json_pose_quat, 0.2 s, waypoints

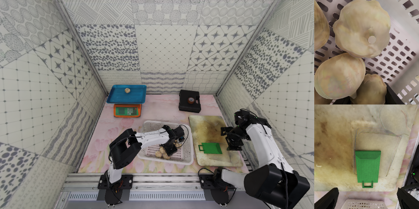R 189 -371 145, 0 0 -100, -100 1 0, 89. L 168 -29 28, -10 -13 -99, -88 -45 15, 47. Camera -46 60 799, 63 0 -77, 0 -100 0
{"right": {"position": [0.189, -0.371, 0.145], "rotation": [0.001, 0.702, -0.712, -0.001], "gripper": 0.089}, "left": {"position": [0.168, -0.029, 0.028], "rotation": [0.081, 0.851, -0.519, -0.008], "gripper": 0.047}}

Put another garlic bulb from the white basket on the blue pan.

{"right": {"gripper": 0.090}, "left": {"position": [0.163, -0.021, 0.041], "rotation": [0.072, 0.850, -0.522, -0.024], "gripper": 0.041}}
